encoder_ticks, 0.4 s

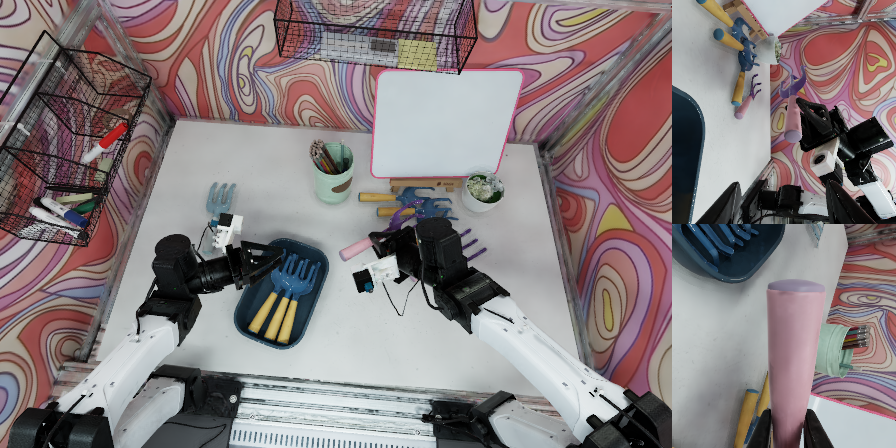R joints 33 79 50 -7 -14 -89, 323 -52 177, 54 61 -57, 52 30 80, 19. L joints -2 64 20 23 61 -68, 264 147 191, 43 -89 -16, 1 -17 98, 55. Camera 35 18 857, 42 2 -90, 9 -100 2
2418,2952,2612,1974,1892,1034,19,2027,2772,2281,2311,2745,1278,55

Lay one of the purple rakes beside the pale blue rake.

2396,3141,2604,2442,1437,904,0,1960,2841,2185,2682,2722,1039,56
